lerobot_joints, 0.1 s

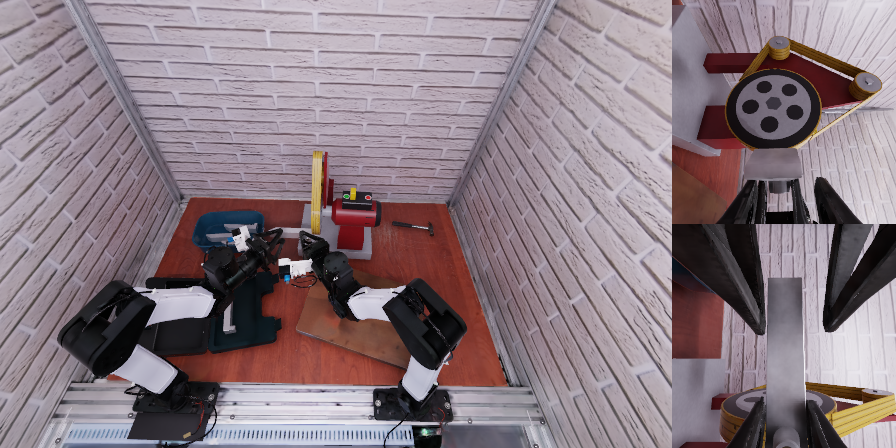R joints 42 98 43 56 8 -90, 380 2 213, 83 55 -1, 1 0 100, 27. L joints -27 89 32 58 11 -89, 374 72 220, 78 -62 2, -2 1 100, 40. Camera -132 -80 887, 65 -1 -76, 2 -100 3
{"right_j1.pos": 41.8, "right_j2.pos": 97.9, "right_j3.pos": 42.6, "right_j4.pos": 55.9, "right_j5.pos": 8.0, "right_j6.pos": -90.0, "right_grip.pos": 30, "left_j1.pos": -27.3, "left_j2.pos": 88.7, "left_j3.pos": 32.4, "left_j4.pos": 57.8, "left_j5.pos": 10.9, "left_j6.pos": -89.4, "left_grip.pos": 45}

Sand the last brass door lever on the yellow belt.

{"right_j1.pos": 41.6, "right_j2.pos": 98.0, "right_j3.pos": 42.5, "right_j4.pos": 56.7, "right_j5.pos": 7.4, "right_j6.pos": -89.9, "right_grip.pos": 0, "left_j1.pos": -28.0, "left_j2.pos": 88.4, "left_j3.pos": 32.3, "left_j4.pos": 57.0, "left_j5.pos": 8.9, "left_j6.pos": -89.4, "left_grip.pos": 45}
